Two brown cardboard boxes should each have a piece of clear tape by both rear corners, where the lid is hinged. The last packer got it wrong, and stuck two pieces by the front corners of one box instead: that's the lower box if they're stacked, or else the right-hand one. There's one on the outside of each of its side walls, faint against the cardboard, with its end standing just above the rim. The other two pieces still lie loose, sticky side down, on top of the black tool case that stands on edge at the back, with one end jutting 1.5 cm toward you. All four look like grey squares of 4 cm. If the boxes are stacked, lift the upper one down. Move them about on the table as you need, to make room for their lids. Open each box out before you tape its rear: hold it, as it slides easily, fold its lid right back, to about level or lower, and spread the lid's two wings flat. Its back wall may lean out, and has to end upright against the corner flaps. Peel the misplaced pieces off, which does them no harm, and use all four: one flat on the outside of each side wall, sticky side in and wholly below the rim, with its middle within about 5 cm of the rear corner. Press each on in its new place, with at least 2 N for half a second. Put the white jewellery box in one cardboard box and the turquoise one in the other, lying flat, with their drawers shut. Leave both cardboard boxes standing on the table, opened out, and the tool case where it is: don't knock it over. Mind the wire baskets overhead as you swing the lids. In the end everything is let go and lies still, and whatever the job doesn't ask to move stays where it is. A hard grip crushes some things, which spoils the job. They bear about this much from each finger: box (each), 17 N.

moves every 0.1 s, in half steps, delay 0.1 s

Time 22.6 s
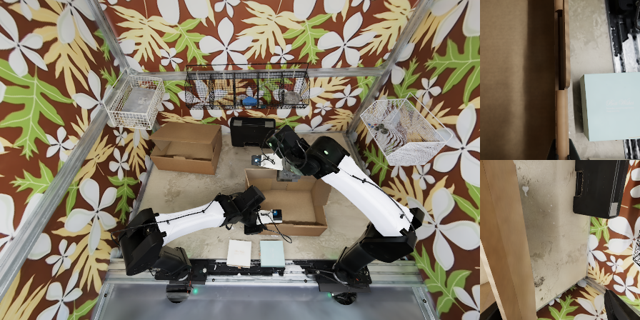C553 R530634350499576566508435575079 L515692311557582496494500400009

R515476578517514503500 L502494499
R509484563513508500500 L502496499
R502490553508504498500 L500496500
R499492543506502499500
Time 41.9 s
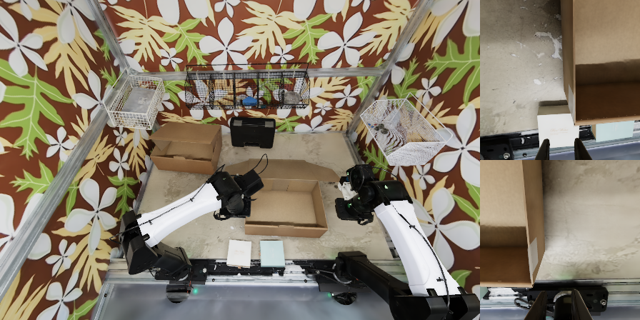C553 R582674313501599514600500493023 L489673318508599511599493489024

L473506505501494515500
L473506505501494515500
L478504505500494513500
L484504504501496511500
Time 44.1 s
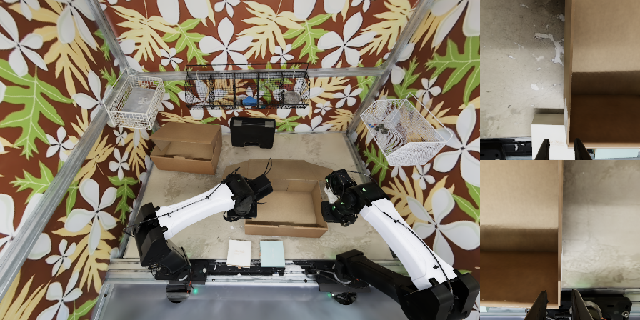C553 R573683313500599511600501493023 L493680319500599512600501494024

R505516509 L502532495
R505510509505502497500 L502528495
R505504509505502497500 L502522495
R505498509505502497500 L502518495
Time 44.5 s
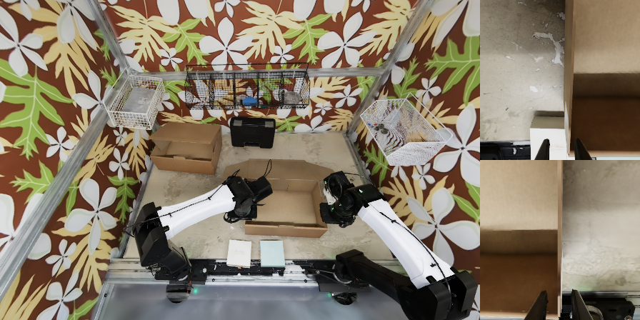C553 R573686313500599511600501493023 L493683319500599512600500494024

R505498506 L501516493
R505498506 L501516493
R505498504504502498482 L501512493498502501482
R505498504504502498482 L502508495500502500482
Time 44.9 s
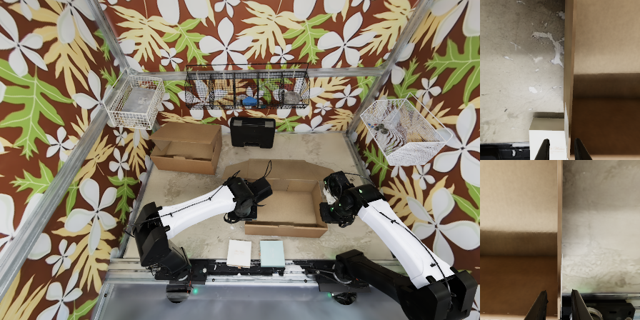C553 R573686314500599511600500493018 L493684319500599511600501494018

R504498503502502499493 L501504497500500500492
hold
hold
hold
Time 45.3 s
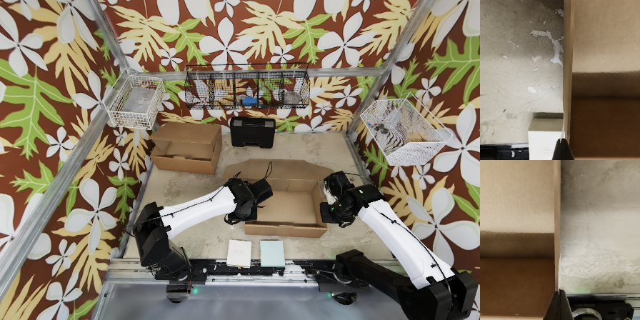C553 R574686314501599512600500493001 L493685318500599511600501494002

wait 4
R498498501501500502496 L500500500500500500496
hold
hold
hold
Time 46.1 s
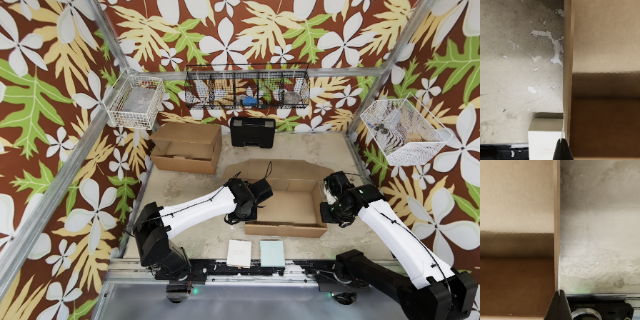C553 R574686314501599512600500493000 L493685318500599511600501494001

hold
R512496501502500508500 L487498500500500491500
R524494499503500514500 L474496502499502485500
R531496509501498520500 L467492519498502479500
R526498516499490521500 L473482539500502473500
R510504542497486521500 L492484563500504473500
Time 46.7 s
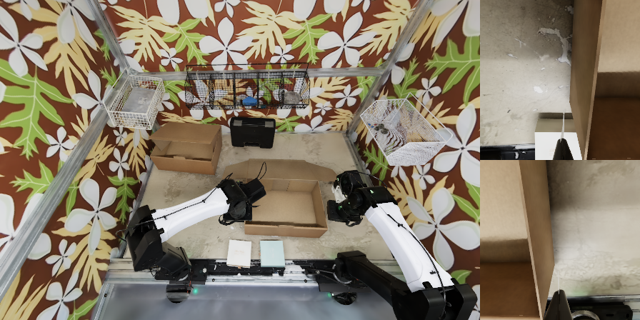C553 R580684316496599515599507485000 L488685321505599511600495496000

R498502566502484521500 L507492575501508475500
R493498587505484522500 L516496584499510476500
R495496595508488521500 L522496592499510476500
R497492596510490520500 L528490598502510474500
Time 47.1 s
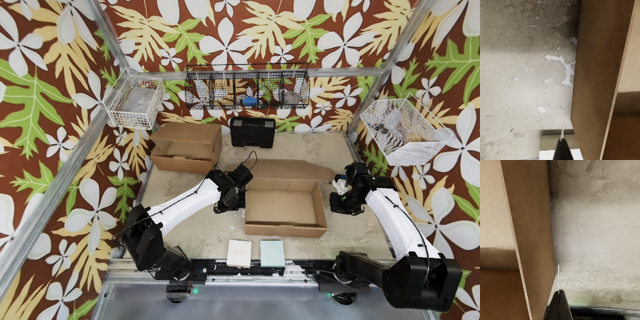C553 R582686326486598512598515488000 L486687332513599509599487498000

R495494590509490518500 L528484594504510473500
R493496566505492515500 L526482568504512478500
R493496553505494513500 L523484558503510480500
R494496546505494513500 L521484550503510483500
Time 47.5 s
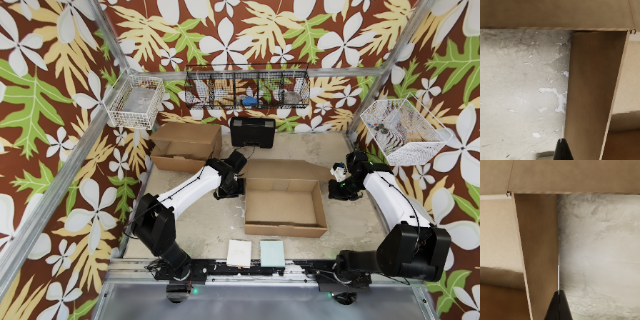C553 R582686338480597515597522490000 L488687344520598509598480497000

R495496543502494513500 L517486552503508485500
R495498539502494513500 L516486548503506485500
R494498532501494511500 L515486542504506487500
R493498526500496509500 L513484538504504487500
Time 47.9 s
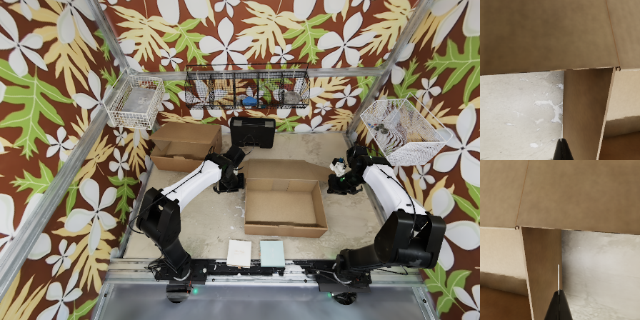C553 R583686343476596515596525491000 L488687349523597508597477496000

R494498523502496508500 L513484534504504487500
R493500522500496509500 L513486534504504487500
R495500521500496509500 L513486534503504489500
R496500522500496509500 L511486535503504489500
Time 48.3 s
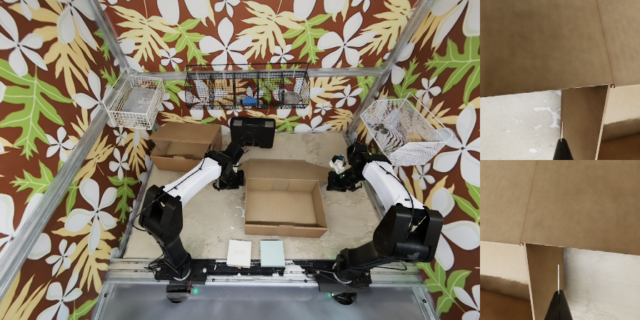C553 R583686347474595516596527491000 L489687352526596508597474496000

R495500516501496506500 L510486529503504489500
R494498510501496506500 L507486519504504491500
R492498506500496504500 L508486516504504491500
R494498505500496504500 L510486515504504491500
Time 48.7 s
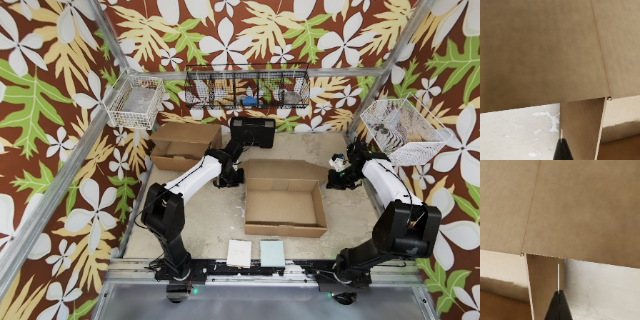C553 R583686348473595516596528491000 L489687354527596508596474495000

R494498505500496504500 L510486515504502491500
R493500504500496504500 L509486513504502491500
R495500503 L507488514504502494500
R496500500 L505490511
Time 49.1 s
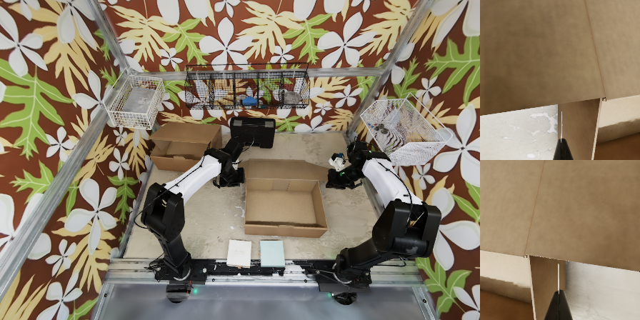C553 R583686349472595517595529492000 L490686355529595508596471494000

L504494507
hold
L499504498
L497504499
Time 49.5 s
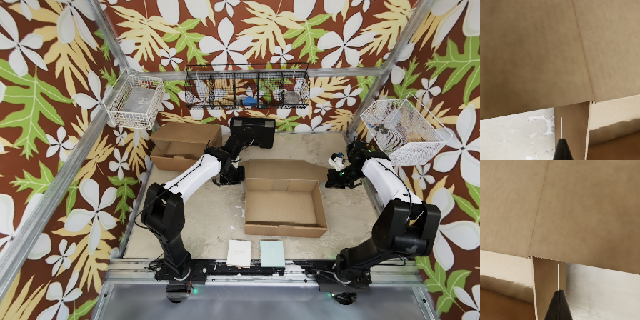C553 R582686349471594516595530493000 L491685356531595509595470493000

hold
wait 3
R496528500500504504500 L504528498498502496500
R491556500500506509500 L508556498498506492500
R492554497499506507500 L507554496498506492500
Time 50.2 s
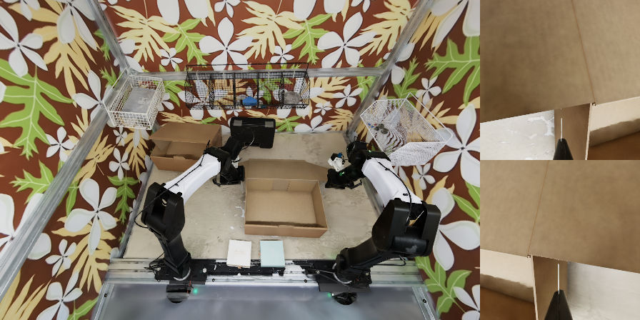C553 R582688349470594516595531493000 L491688356532594509595469493000

R496536500500506504500 L504538495498504496500
R491512509504504507500 L516512501502502490500
R482506509504504512500 L522502500502502486500
R475508504501504515500 L527504495499502485500
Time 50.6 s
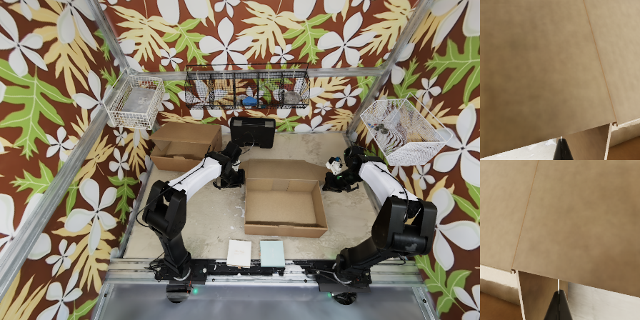C553 R581692349468593516594534492000 L492692356534594508594466492000

R470510499500504518500 L529504492498500483500
R476512497498504514500 L522504491498500487500
R484512495498502510500 L514506488498500492500
R491510496498502505500 L510502488
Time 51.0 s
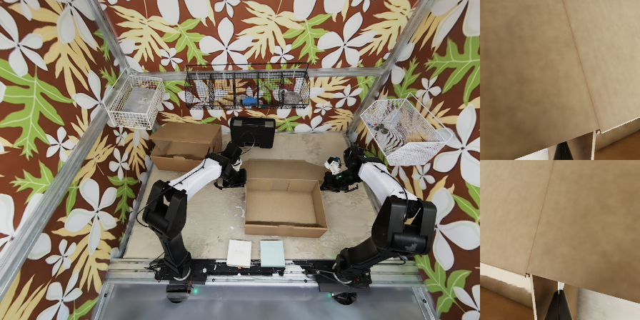C553 R578691349462591518591540492000 L495692357541591508591460491000

R493510495 L508504489
R499512494497502499514 L501506488498498501514
R504514494497502495512 L495506489498498505512
R504512494497502495508 L494504492498498505508
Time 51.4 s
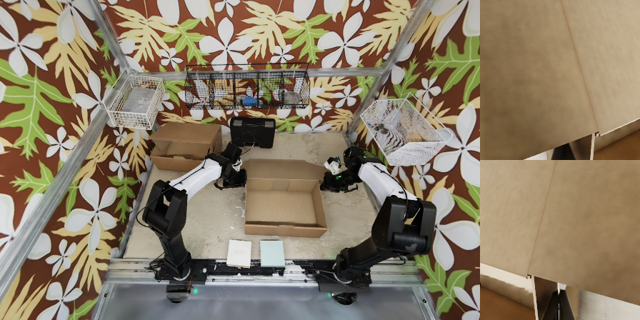C553 R578692350462591518591540492012 L495693357541591508591460492012

R504510494 L495502494
R504486494501504488500 L494478492504498512500
R505462493503504480500 L492456493507496519500
R504446495509506469500 L495438494515494529500
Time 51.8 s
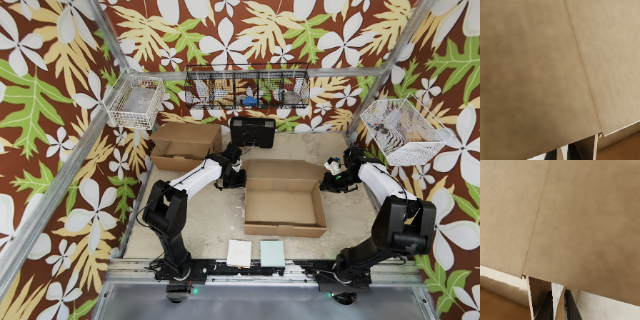C553 R578692349463591517592539491012 L494693356539592508592462492012

R504432498514508461500 L498428496521494532500
R500440500520508456514 L496438493524492539514
R497452499521510453514 L503446492530492541514
R489472501524510454508 L513462495533492539508
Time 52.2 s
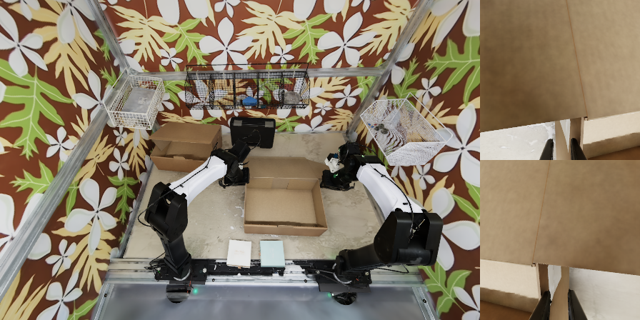C553 R579684348486596524598517491024 L492686356516597518599485491024

R481490503524508459500 L529476499535496534500
R482526505520506474500 L532510506527498518500
R484544513517504489500 L537536510520498503500
R484548522516504501500 L538550512513498491500
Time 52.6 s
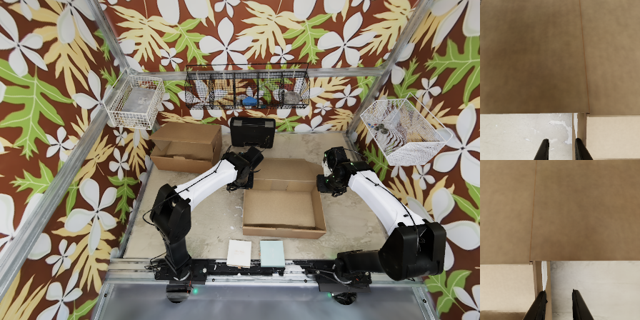C553 R579687346506596528599497490025 L491686354497596528599505491025

R484526526516502505500 L538536512512500487500
R480528522513500507500 L542536508509502487500
R475534517509498509500 L545538504505504484500
R473540514508496512500 L548544502503504483500
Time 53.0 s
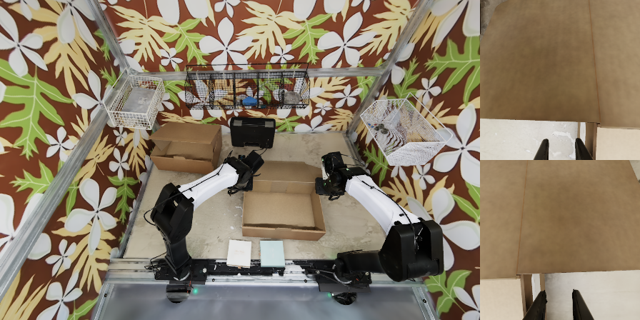C553 R580691347510594531599494487025 L490690356494594532599509493025

R470542511506496512500 L549546500500506482500
R466542508503494514500 L553548498500506482500
R462542504501494515500 L552550496497506481500
R461546502499492516500 L555552494497506481500
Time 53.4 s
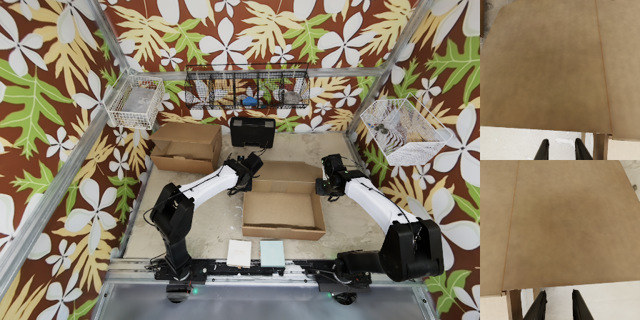C553 R582693349512593535599492486025 L489692357493593535599510494025

R458550501499492516500 L556556491495506482500
R457552499497492517500 L558558491495508482500
R453548497496492518500 L560556490494508480500
R453546495494490519500 L560554490493508481500
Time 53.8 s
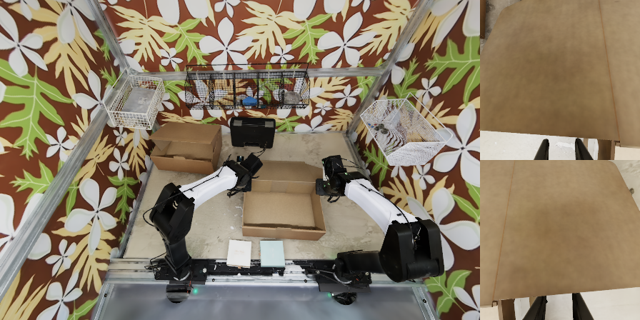C553 R583694349514592537598491485025 L489693357493593536599510495025

R453546495494490519500 L559554488493508481500
R453544495494490519500 L559554488493508481500
R452544493494490519481 L559554488493508481481
R452544493493490517481 L559554488491508482481
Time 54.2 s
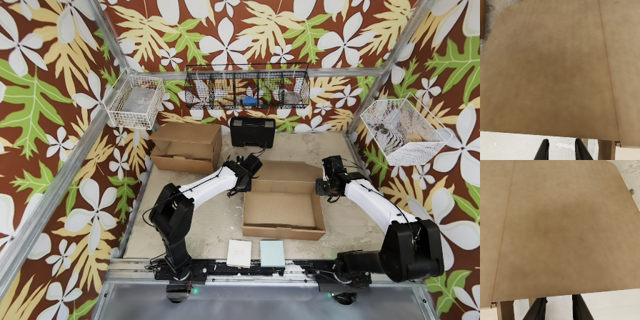C553 R582695350512592537599493486014 L490694358495593537600508495014

R458538492492492515492 L552548487493508486492
R466526490495494512500 L542534485494506488500
R469524491495494512500 L542534485492506488500
R469524491495494512500 L541534484492506488500
R469524491495494512500 L541534484492506488500
R469524491495494512500 L541534484492506488500
R469524491495494512500 L542534485494506488500
R469524491495496512500 L542534485492506488500
R469524491495496512500 L542534485492506488500
R469524491495494512500 L542534485492506488500
R469524491495494512500 L541534484492506488500
R469524491495494512500 L541534484492506488500
R469524491495494512500 L542534485492506488500
R469524491495496512500 L542534485494506488500
R469524491495496512500 L541534484492506488500
R469524491495494512500 L541534484492506488500
R469524491495494512500 L541534484492506488500
R500500500500500500500 L500500500500500500500
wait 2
L505502497
R504478495497498508500 L504480491495504491500
R511458490497496515500 L500460487493506481500
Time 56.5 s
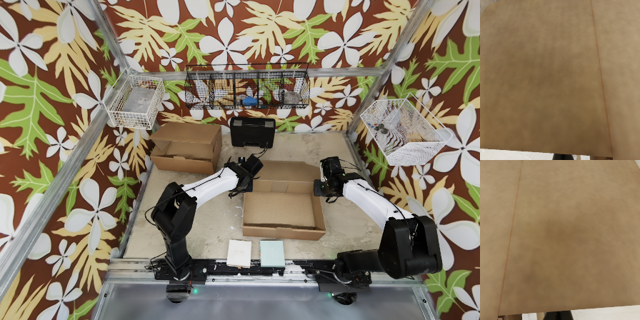C553 R581697350510593536599495487001 L491696358496593536600506494001

R511428486497494517529 L503432483492508479529
R511404486501496515529 L503404480494508480529
R495410491504496507515 L515408486501506488515
R483432493504494500500 L524426490504504494500
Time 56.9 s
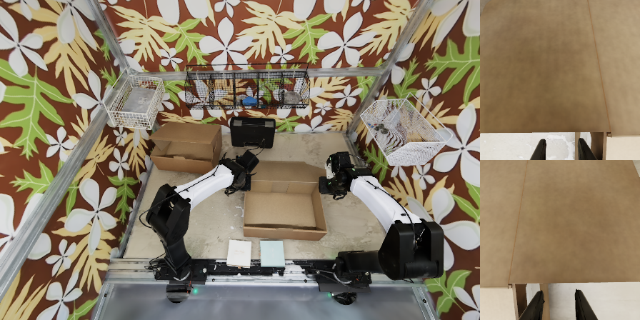C553 R581689349500594534599504487029 L491689357504595531600498492029

R486460489500498491500 L517456485
R493472490499500489500 L510472484499500507500
R499468498503504489500 L505480488499498507500
R507466505505508488500 L505486493500498509500
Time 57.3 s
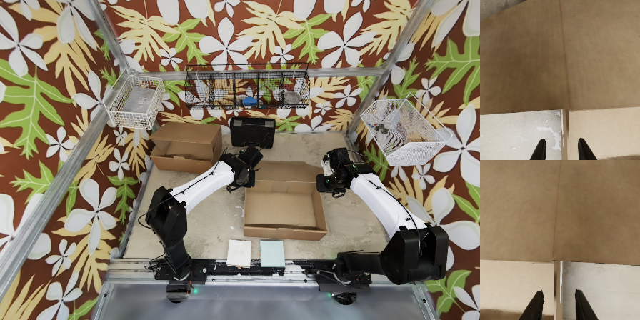C553 R576684347496595532600507493030 L496681356508594532599495489030

R507468505504508487500 L502490495501496511500
R508468507506508486500 L503488496501496511500
R513474507504508487500 L497488499503496510500
R519480506504508487500 L493490499503496510500
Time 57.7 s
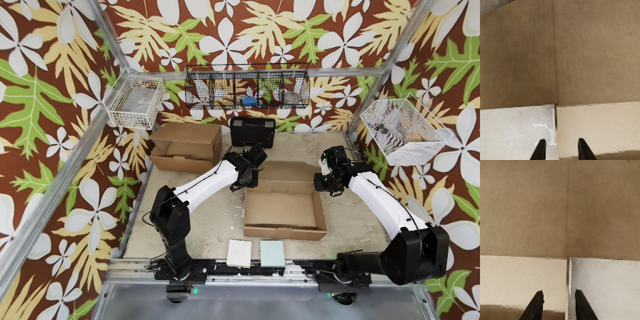C553 R573682347497595532600505493030 L499681355507595531599496489030

R522482507505508488500 L488494499503496510500
R522482507505508488500 L489494501502496508500
R522480507505506488500 L490494503504496507500
R522480507507506487500 L490492503504496507500
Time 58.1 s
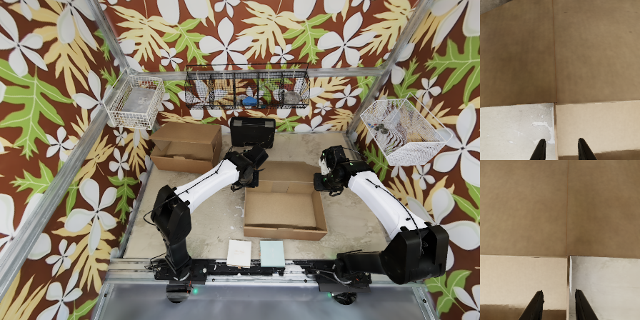C553 R574682347499595532600504492030 L498680354506595531599497489030

R517484507506504490500 L492494502504498507500
R513490504505504493500 L494496501
R508492503 L496500500
R504492503
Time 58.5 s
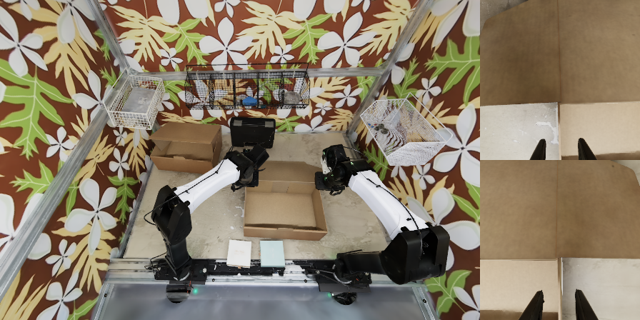C553 R576681348504594533599500490030 L497680355503595532600500490030

R501492502
R498492501
R498494501
hold
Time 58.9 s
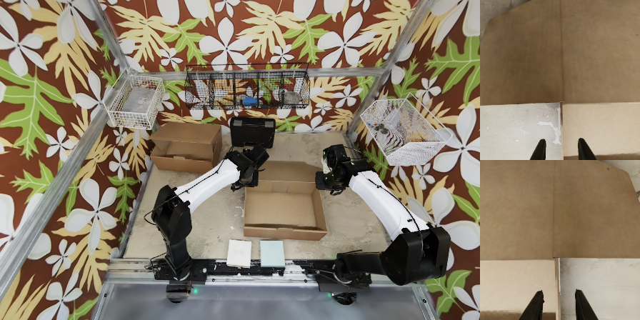C553 R576680348504594534599499489030 L497680355502595532600501490030

hold
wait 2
R497528499 L502526499
R495554496 L501552497
R495552496 L501552497
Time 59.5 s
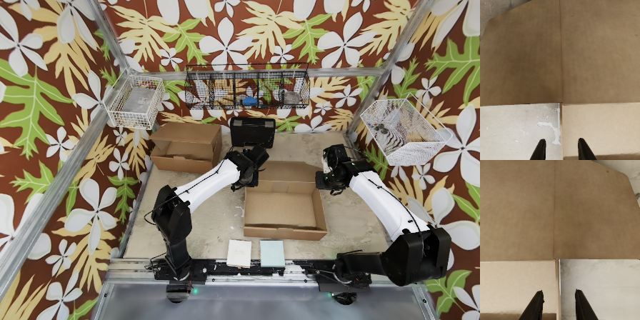C553 R576681348504594535599500489030 L497681355502595532600501490030

R495558496498498501500 L501556497
R495550503 L506546504504500495500
R496558500 L505550502504500495500
R496544497 L504538503
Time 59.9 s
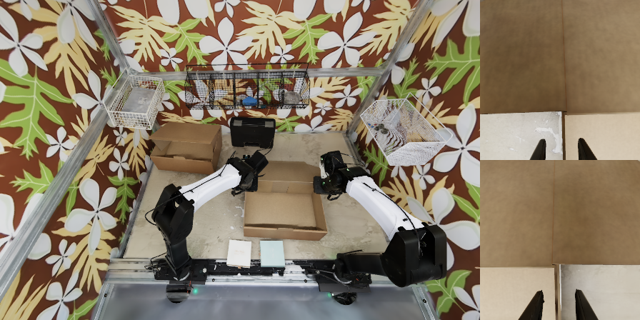C553 R576689347504594534599500490030 L496690353501595531599502490030

R496538502 L505528504504500495500
R496538502498498501500 L505526504
R498542496 L501532502
R497544495 L500530500
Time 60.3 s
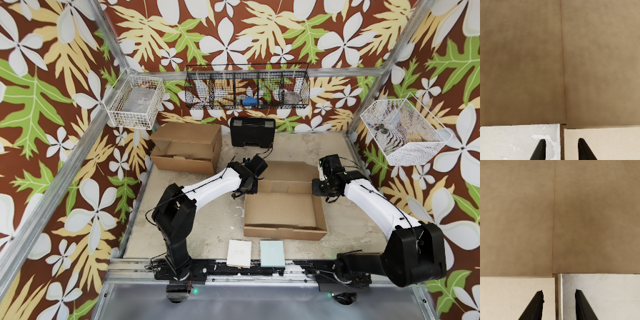C553 R575692348504593536599500490030 L497693354503595532599500490030

R496542493 L500528500
R496542493 L500528500
R498542492 L497528499
R498538492 L497526499
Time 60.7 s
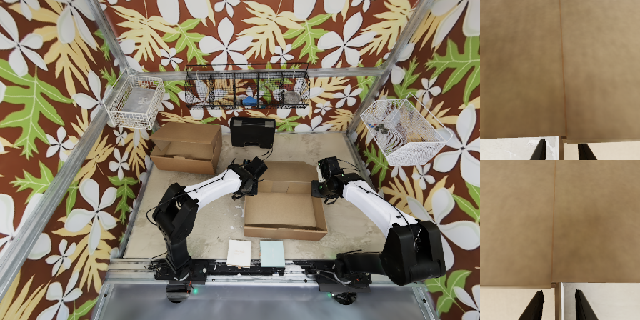C553 R575695348504593536600500490030 L497696354503594533599500490030

R498532492 L496522497
R498526492 L497516499
R498524492494498501500 L497512499
R499526489494498501500 L496512497
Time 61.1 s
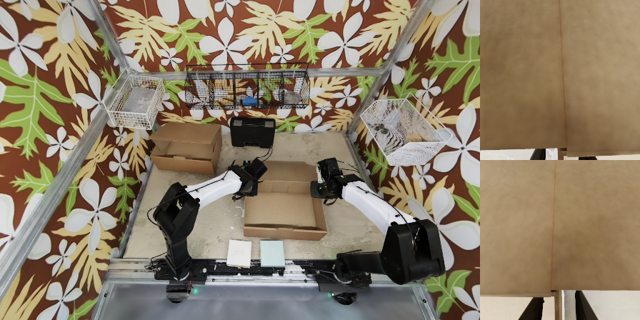C553 R575696348503593537600500490030 L497698354504594533599500490030

R499526489494498501476 L495512498500500500476
R499522489494498501476 L496512497500500500476
R497512495496498502489 L496510497500500500489
R496506497 L498506496
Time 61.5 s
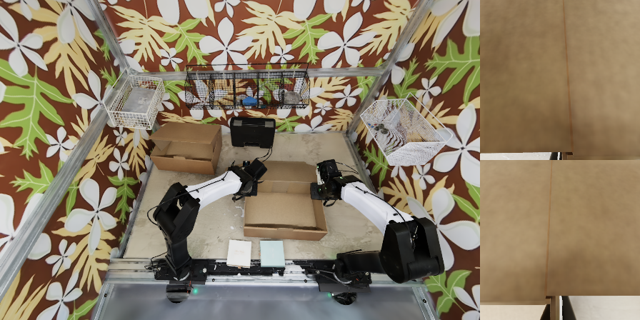C553 R576699347504594535600499490005 L497698354503594533600500491005

R496506497 L498506496
R496506497 L498506496
R496506497 L498506496498502501507
R496506497 L498506496
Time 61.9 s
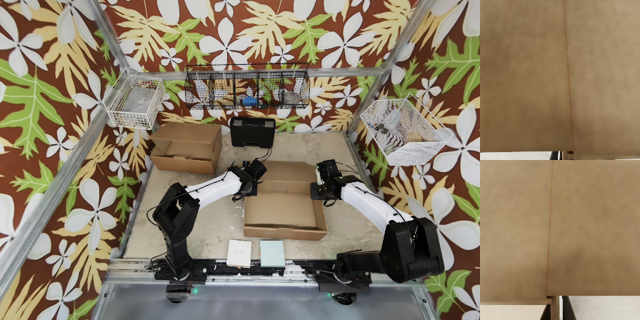C553 R576699347504594535600499491005 L497698354504594534600499491005

R496506497 L498506496
R496506497 L498506496
R496506497 L498506496
R496506497 L498506496
R496506497 L498506496
R496506497 L498506496
R496506497 L498506496
R496506497 L498506496
R496506497 L498506496
R496506497 L498506496
R496506497 L498506496
R496506497498500501519 L498506496498502501521
R496506497498500501519 L498506496498502501521
R499502498498500501512 L501502497498502501513
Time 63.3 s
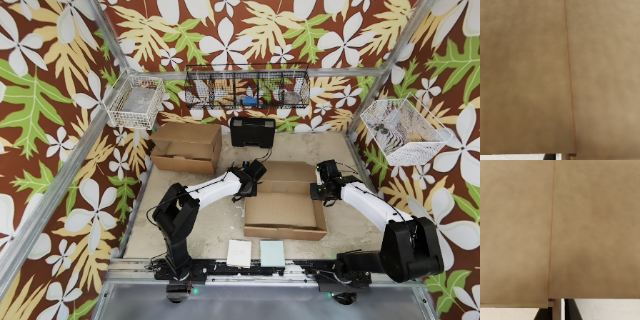C553 R575701346502594533600501492023 L496700353503594533600500490025

R502492504 L506492504
R505488504 L506490504
R505488504 L505490504
R502480477505500497500 L504468500504500498500
R498472447508500498500 L503446496508500498500
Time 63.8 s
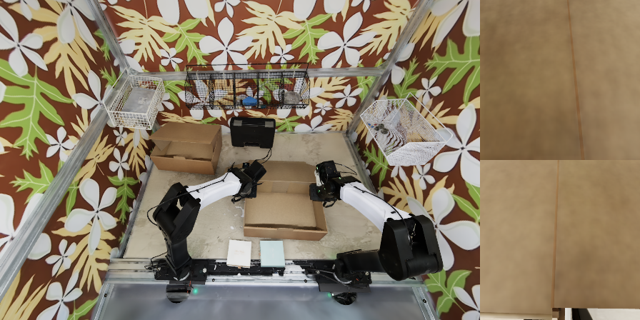C553 R574701346502594533600501492023 L496700353503594533599501490026

R496468421510500497500 L501428493510498497500
R497472407507502496500 L496414488514498497500
R501480405504504495500 L492400488517496498500
R505486403502506495500 L488398490519496497500
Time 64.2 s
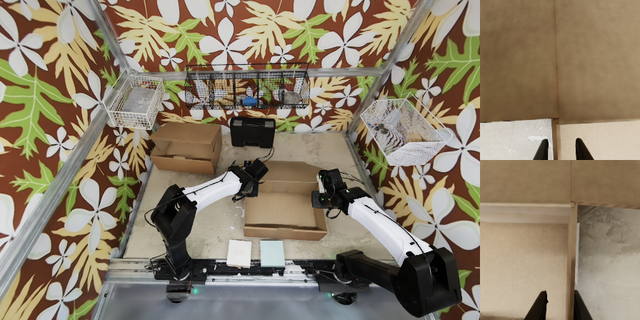C553 R572694336500591541600503494023 L498694352504594534599500488026

R509496430496506493500 L486394489520494499500
R514504457492508493500 L480394488520494499500
R516512478492508493500 L481410489516494501500
R513512486492506493482 L458432510521504510508
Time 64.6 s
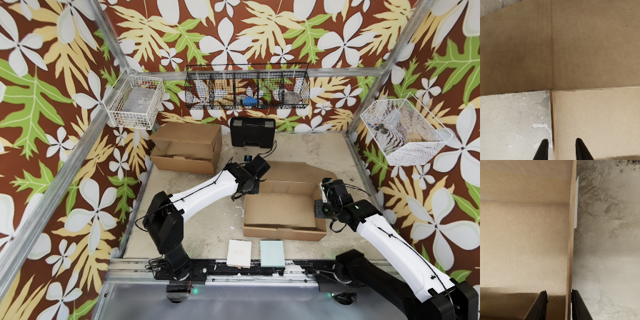C553 R571691327500591543600503493023 L499679350507591542599499487026

R512510492495504494482 L436454528523516519508
R510506493497502495492 L418464542527526527500
R504506494 L407470552531532529500
R504490494 L413468558533536530500
